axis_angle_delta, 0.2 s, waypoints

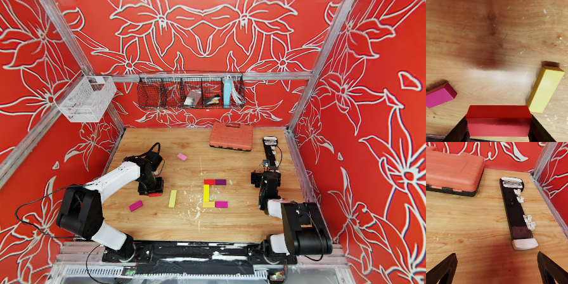R 353 -324 86, 88 -16 -44, -11 -98 15, 93. L 243 226 77, -3 1 -100, 14 -99 -2, 59. Camera -121 -82 899, 64 3 -77, 1 -100 -2

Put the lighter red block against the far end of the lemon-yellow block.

right position: 0.0 0.0 0.0; rotation: 0.40 -0.72 -0.56 0.1; gripper: 9.3
left position: 5.1 -5.9 0.0; rotation: -0.56 -0.79 -0.24 1.6; gripper: 4.6
